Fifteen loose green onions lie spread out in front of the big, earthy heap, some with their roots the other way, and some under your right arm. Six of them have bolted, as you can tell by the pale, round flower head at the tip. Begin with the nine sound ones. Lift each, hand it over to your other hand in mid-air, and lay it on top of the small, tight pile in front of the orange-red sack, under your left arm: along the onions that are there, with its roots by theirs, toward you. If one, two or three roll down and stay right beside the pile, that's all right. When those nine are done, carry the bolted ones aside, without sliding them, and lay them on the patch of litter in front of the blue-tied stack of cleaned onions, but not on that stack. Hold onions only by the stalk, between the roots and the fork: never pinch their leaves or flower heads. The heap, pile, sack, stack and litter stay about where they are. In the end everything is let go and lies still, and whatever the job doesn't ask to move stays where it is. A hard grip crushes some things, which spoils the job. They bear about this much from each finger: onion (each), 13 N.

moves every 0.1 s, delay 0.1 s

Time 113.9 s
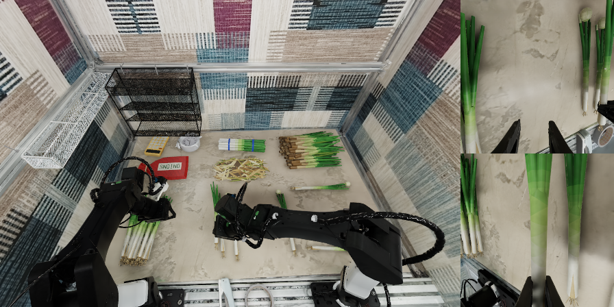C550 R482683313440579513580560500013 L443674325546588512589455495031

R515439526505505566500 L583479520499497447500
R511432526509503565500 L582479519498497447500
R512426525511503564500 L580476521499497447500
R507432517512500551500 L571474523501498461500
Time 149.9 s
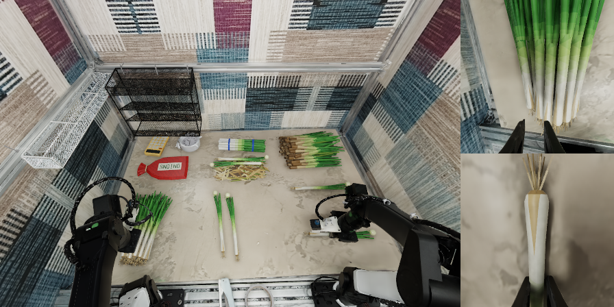C550 R589698314486599501503500600015 L407674303475595517596527490021

R502476496
R497456501500499499500
R493438510503499499500
R471445525507499499500
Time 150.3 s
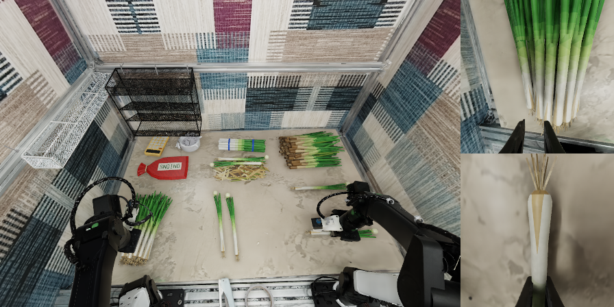C550 R588691315486599501502500600013 L407674303475595517596527490021

R452460531508501500500
R437480537508503500500
R436490545511506500500
R437493558515509499500
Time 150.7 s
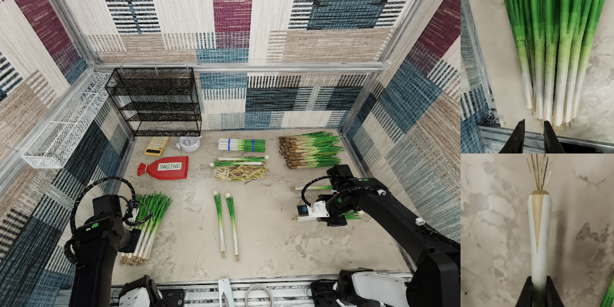C550 R571680324485599507494492600013 L407674303475595517596527490021

R437492567519510500500
R436490573522510500500
R434488575523509501500
R433487575523508501500
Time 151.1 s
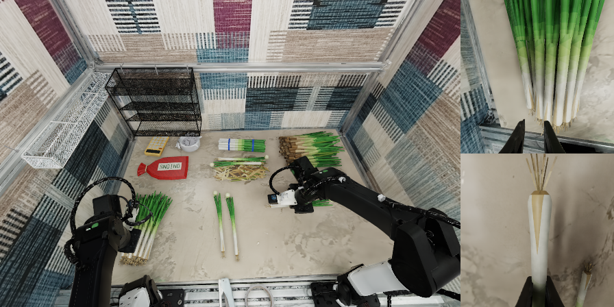C550 R550682339487598517495482598013 L407674303475595517596527490021

R432486574523507502500
R432486574524507502500
R432486574524506502500
R437488575522506502500
